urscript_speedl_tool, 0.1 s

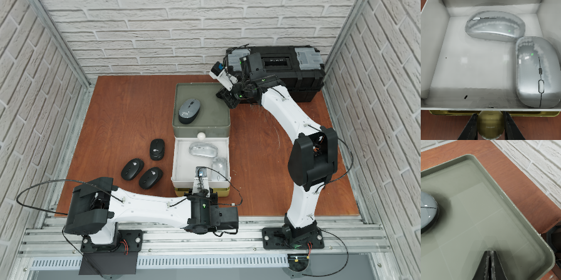R 23 686 597, -63 65 42, 54 -3 84, 0. L -44 794 281, -4 66 75, 100 4 1, 29. Camera 908, -1 86 51, 100 2 0

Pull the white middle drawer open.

speedl(in_tool([0.000, 0.000, 0.000, 0.00, 0.00, 0.00]), a=5) # right
rq_move(255) # right
speedl(in_tool([0.000, 0.000, 0.000, 0.00, 0.00, 0.00]), a=5) # left
rq_move(190) # left
